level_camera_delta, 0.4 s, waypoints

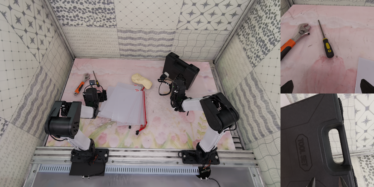R 265 732 601, 29 13 95, 31 -95 4, 30. L -274 829 540, -17 48 86, 99 5 16, 94. Camera 889, 2 84 54, 100 -2 0

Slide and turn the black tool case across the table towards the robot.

R492468532503497462499
